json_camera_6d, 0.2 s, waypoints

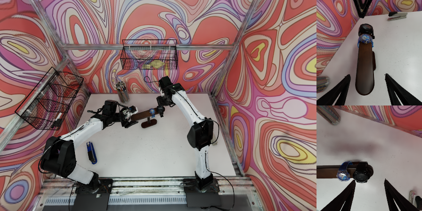R 38 -14 892, -15 26 95, 94 -25 22, 62. L -156 77 874, 70 5 71, 35 85 -40, 75. Camera 899, 0 -63 -78
{"right": {"position": [0.038, -0.014, 0.892], "rotation": [-0.294, -0.933, 0.206, 0.943, -0.248, 0.221], "gripper": 0.062}, "left": {"position": [-0.156, 0.077, 0.874], "rotation": [0.620, -0.528, -0.580, 0.346, 0.848, -0.402], "gripper": 0.075}}

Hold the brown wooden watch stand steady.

{"right": {"position": [0.040, -0.013, 0.891], "rotation": [-0.314, -0.926, 0.211, 0.936, -0.264, 0.234], "gripper": 0.061}, "left": {"position": [-0.154, 0.061, 0.860], "rotation": [0.606, -0.514, -0.607, 0.351, 0.858, -0.375], "gripper": 0.075}}
